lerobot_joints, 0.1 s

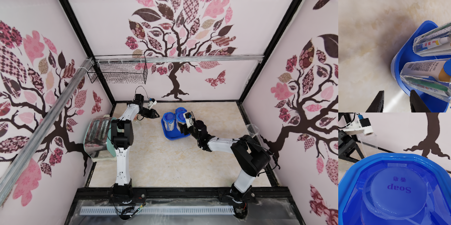R joints 35 101 48 37 4 1, 413 -28 158, 83 49 -28, 51 -86 0, 68. L joints -3 134 113 -50 40 14, 512 162 95, 21 -66 -72, -49 -71 51, 35. Camera -124 50 910, 63 2 -77, 0 -100 -2
{"right_j1.pos": 35.4, "right_j2.pos": 100.6, "right_j3.pos": 47.5, "right_j4.pos": 37.1, "right_j5.pos": 4.1, "right_j6.pos": 1.4, "right_grip.pos": 74, "left_j1.pos": -3.3, "left_j2.pos": 134.2, "left_j3.pos": 113.1, "left_j4.pos": -49.8, "left_j5.pos": 40.2, "left_j6.pos": 14.1, "left_grip.pos": 38}

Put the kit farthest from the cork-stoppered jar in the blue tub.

{"right_j1.pos": 35.5, "right_j2.pos": 108.4, "right_j3.pos": 45.1, "right_j4.pos": 43.6, "right_j5.pos": 4.2, "right_j6.pos": 1.5, "right_grip.pos": 30, "left_j1.pos": -3.3, "left_j2.pos": 134.2, "left_j3.pos": 113.1, "left_j4.pos": -49.8, "left_j5.pos": 40.2, "left_j6.pos": 14.1, "left_grip.pos": 37}
